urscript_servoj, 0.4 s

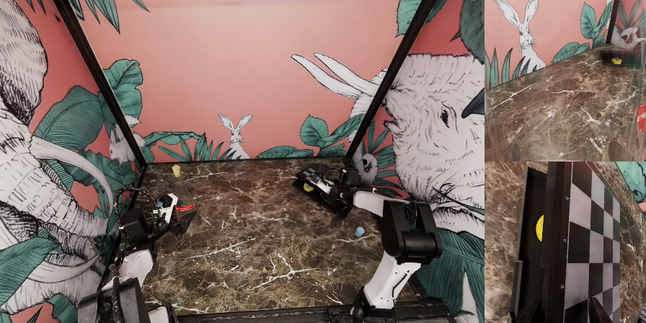R joints -6 107 63 -5 -10 -58, 468 -329 67, 65 9 -75, 63 -61 48, 42. L joints 19 73 27 25 59 18, 337 265 182, 73 -66 -19, -67 -74 2, 73. Camera -83 79 850, 70 -4 -72, -5 -100 0
servoj([-0.1057, 1.8634, 1.0956, -0.0870, -0.1761, -1.0122]) # right
rq_move(146) # right
servoj([0.3325, 1.2828, 0.4744, 0.4311, 1.0229, 0.3185]) # left
rq_move(64) # left

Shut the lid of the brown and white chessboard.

servoj([-0.0388, 1.8560, 0.8693, 0.3370, -0.0322, -1.0303]) # right
rq_move(144) # right
rq_move(171) # left
